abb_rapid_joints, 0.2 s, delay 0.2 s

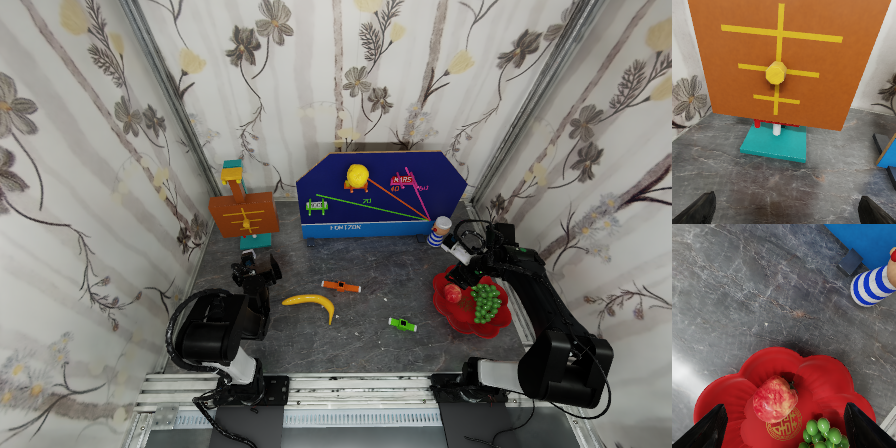R joints -10 76 61 -52 -16 -51, 304 -309 158, 40 21 -89, 67 -73 13, 78. L joints -3 92 11 71 -18 -7, 360 332 117, 96 24 -17, 25 -97 7, 95. Camera -119 86 912, 63 -2 -78, -1 -100 1
T_ROB_R: MoveAbsJ [-10.1,76.1,60.8,-52.2,-15.8,-51.3], vmax, fine, tool0;
T_ROB_R: g_MoveTo 77.6;
T_ROB_L: MoveAbsJ [-2.5,91.7,11.1,70.6,-18.3,-7.3], vmax, fine, tool0;
T_ROB_L: g_MoveTo 94.8;

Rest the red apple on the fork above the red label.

T_ROB_R: MoveAbsJ [-15.8,83.0,60.7,-59.7,-15.4,-65.3], vmax, fine, tool0;
T_ROB_R: g_MoveTo 77.7;
